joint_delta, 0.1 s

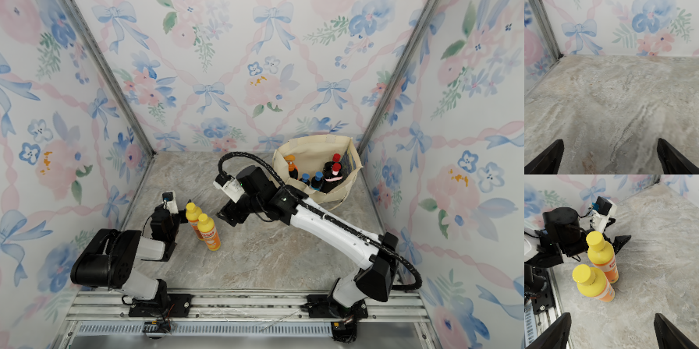R joints 54 88 87 -39 -11 -1, 236 69 286, 29 72 -64, 88 -46 -12, 74. L joints -2 88 13 59 -8 -1, 362 311 93, 95 10 -29, 10 -99 -2, 92. Camera -126 -41 889, 63 0 -78, 0 -100 1

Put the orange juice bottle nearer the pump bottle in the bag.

R517514496517519513501
